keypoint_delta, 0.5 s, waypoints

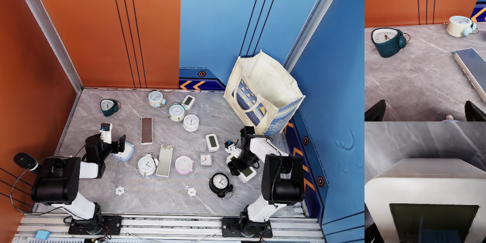R 299 941 390, 0 100 -2, 82 1 57, 87. L -302 888 526, 15 41 90, 99 -1 -16, 94. Camera 964, 2 82 57, 100 -3 0

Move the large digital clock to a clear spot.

R501500501497500500504498506 L500500500
